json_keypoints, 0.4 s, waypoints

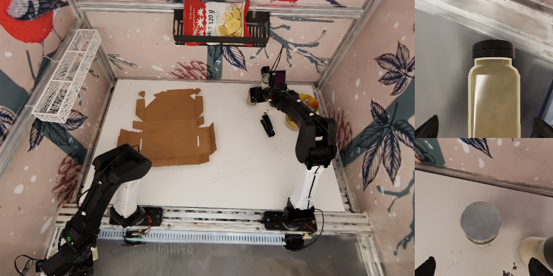R 557 -209 130, 72 16 -68, 22 -97 1, 86. L -158 466 40, -19 41 -89, 92 38 -2, 90. Camera -160 29 929, 50 1 -87, 3 -100 1
{"right": {"points": [471.0, -228.3, 211.4, 545.1, -157.7, 129.4, 568.7, -261.0, 130.2]}, "left": {"points": [-135.3, 416.2, 146.8, -107.1, 486.6, 38.8, -208.4, 444.6, 40.7]}}

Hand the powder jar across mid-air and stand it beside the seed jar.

{"right": {"points": [465.0, -228.7, 218.2, 537.0, -158.1, 134.5, 560.7, -260.8, 134.6]}, "left": {"points": [-122.3, 407.2, 133.3, -83.3, 468.9, 23.2, -185.5, 426.4, 18.8]}}
